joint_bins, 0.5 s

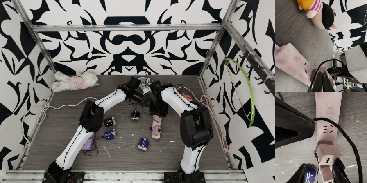R joints 20 105 83 -68 -4 27, 321 -179 97, -1 8 -100, -13 -99 -7, 47. L joints -35 155 137 -32 64 -21, 395 -172 96, -33 -88 -34, -42 -19 89, 0. Camera -132 -67 891, 63 0 -78, 0 -100 0

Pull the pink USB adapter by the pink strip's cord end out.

128 129 129 127 128 128 119 128 125 121 134 129 127 0
